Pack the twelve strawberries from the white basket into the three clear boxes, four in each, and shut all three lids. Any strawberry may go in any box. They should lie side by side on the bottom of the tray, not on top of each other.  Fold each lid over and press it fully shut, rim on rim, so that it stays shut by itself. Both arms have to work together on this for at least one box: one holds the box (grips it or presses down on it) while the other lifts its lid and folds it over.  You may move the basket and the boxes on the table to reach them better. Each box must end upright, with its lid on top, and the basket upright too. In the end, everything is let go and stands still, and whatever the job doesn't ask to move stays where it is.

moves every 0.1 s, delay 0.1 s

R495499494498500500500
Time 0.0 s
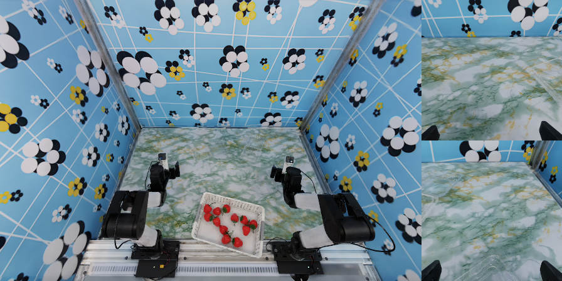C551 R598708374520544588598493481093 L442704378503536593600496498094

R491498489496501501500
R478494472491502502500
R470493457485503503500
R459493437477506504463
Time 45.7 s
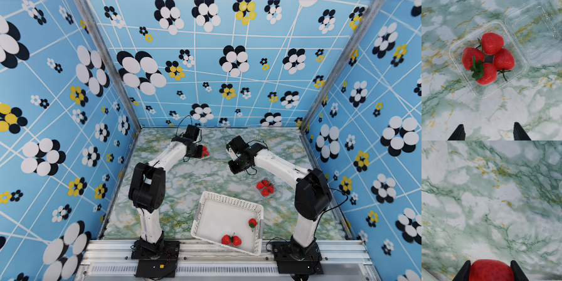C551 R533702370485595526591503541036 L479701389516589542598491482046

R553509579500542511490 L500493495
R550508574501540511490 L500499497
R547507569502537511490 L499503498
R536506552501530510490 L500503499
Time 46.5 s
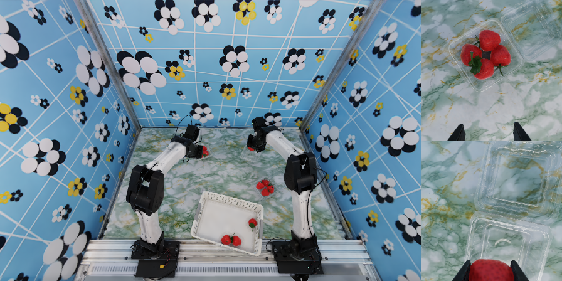C551 R561709410492593537595518475036 L480698387516589543598491482046

R501499498498502502490
R502500498
R502501498
R502501498
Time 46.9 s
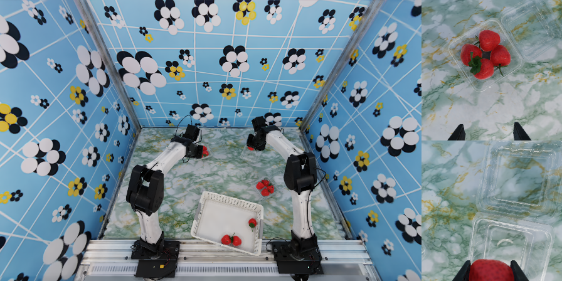C551 R560709410491593537594520473036 L480698387516589543598491482046

R501500498
hold
hold
hold
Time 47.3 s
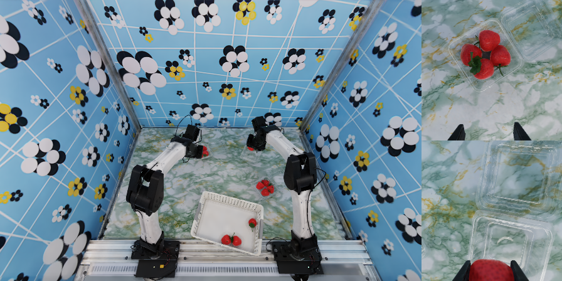C551 R560709409491593536594520473036 L480698387516589543598491482046

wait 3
R500505502
R500510503
R500522505
R500532508
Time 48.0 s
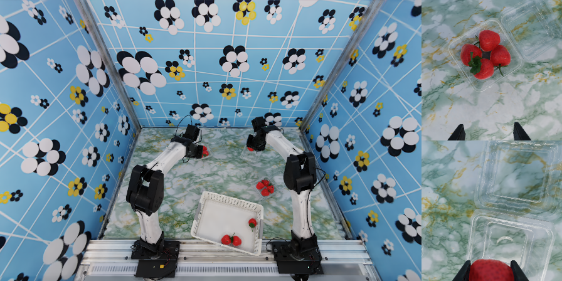C551 R560710409491593535594520472036 L480698387516589543598491482046

R500537508502500500490
R500539507
R500529506
R500518507503501500490
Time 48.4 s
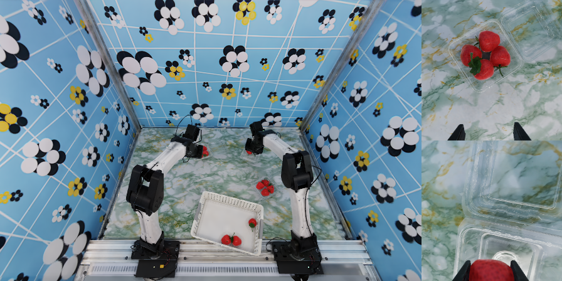C551 R560721410491594534594519472036 L480698388516589543598491482046

R500508505503501500490
R500505503
R501505501501500500514
R501505499501500500509
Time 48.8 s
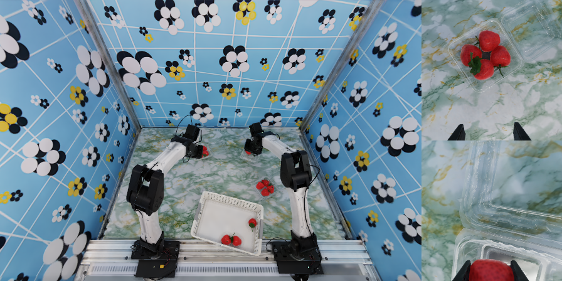C551 R559723412490593536594521472038 L480698388516589543598491482046

R501497497500500500506
R502489496
R502469494
R503452492
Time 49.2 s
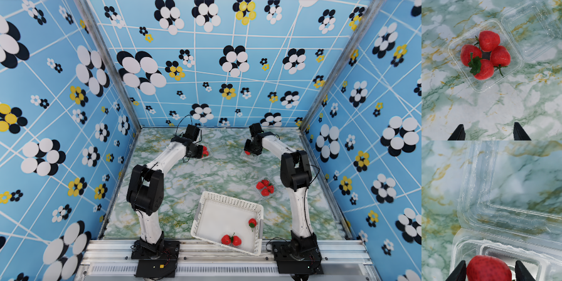C551 R559723411491593535594520472046 L480698388516589543598491482046

R501446487501497500500
R499445482502493499500
R494453462501483498500
R490465445498474497500
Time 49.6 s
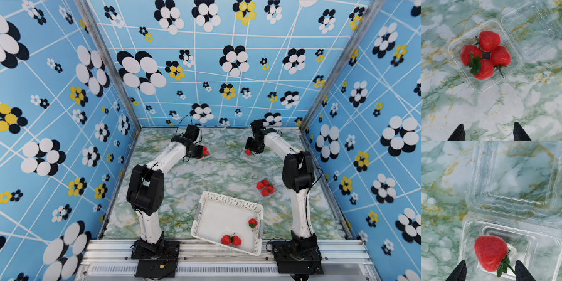C551 R560714408491594534595519474046 L480698388516589543598491482046

R485475420495463496507
R478476409495454496507
R474475400496447498500
R473472399498444500500
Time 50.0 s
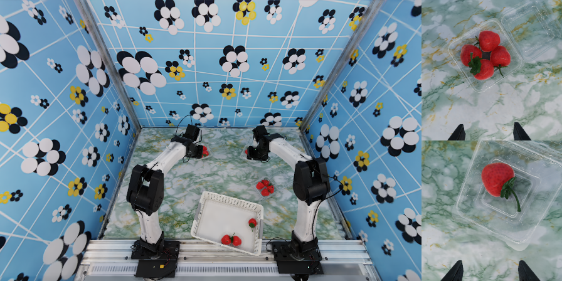C551 R557709384485596523599514504052 L480698388516589543598491482046

R475474398499443503500
R476477396499443504500
R477480394499443507500
R478482393500443508500
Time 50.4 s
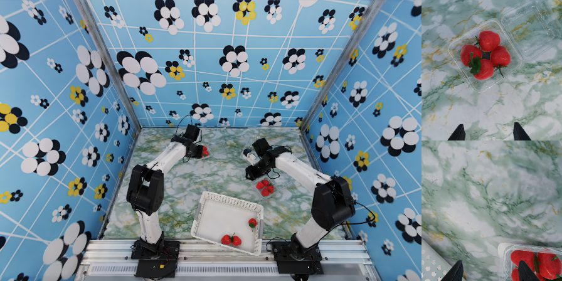C551 R549702349474596508578516560052 L480698388516589543598491482046

R479484392501444511500
R479487391501445513500
R481499396502448514500
R482511401502452515500
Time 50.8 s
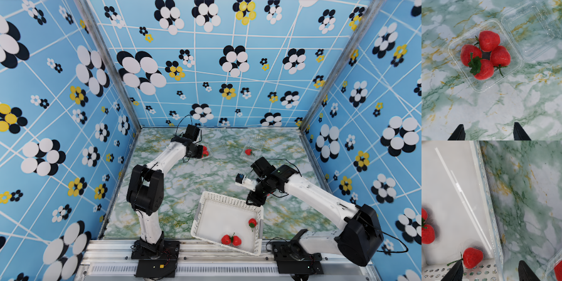C551 R542698321465593496539519590052 L480698388516589543598491482046

R487517420502461514500
R487515439502469514500
R488506466503481512500
R489501481502489510500
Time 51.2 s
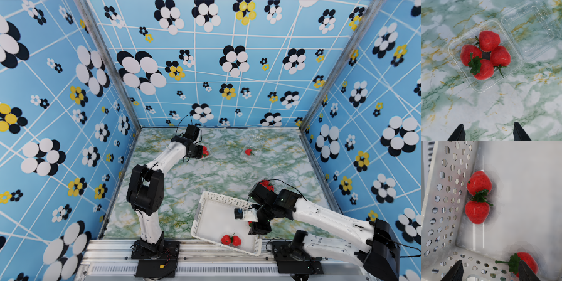C551 R540705295461590481498520598052 L480698388516589543598491482046

R492497491501494508500
R496497494500496506500
R498498494500497505500
R500498493500497504500
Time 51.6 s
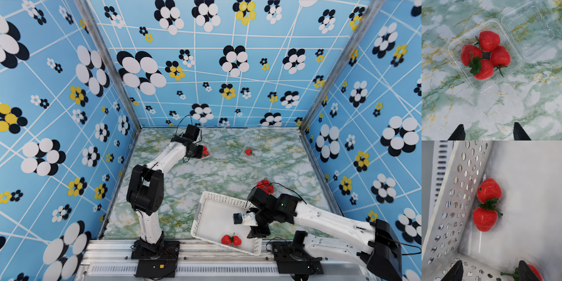C551 R538705294458589480493518598052 L480698388516589543598491482046

R500498493500497503500
R500498494499497503500
R500498494499497502500
R500500496
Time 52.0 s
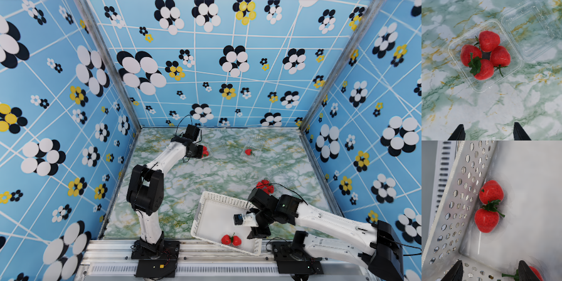C551 R538704293456588479490518598052 L480698388516589543598491482046

R500500498
hold
hold
hold
